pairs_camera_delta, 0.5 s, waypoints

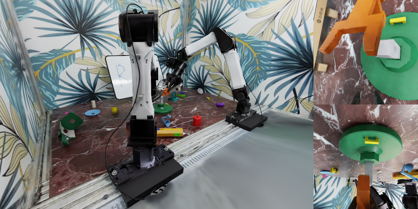R 72 -99 874, -50 85 -15, 72 31 -63, 13. L -26 -30 813, 3 45 89, 67 65 -35, 15. Camera 349, 0 -93 -36

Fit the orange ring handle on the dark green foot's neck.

R: position x=+8 y=+18 z=+7 rotation rx=-1.2 ry=+1.9 rz=-2.4 grip=-13 | L: position x=+6 y=-1 z=-9 rotation rx=+11.5 ry=-0.3 rz=+19.2 grip=-1
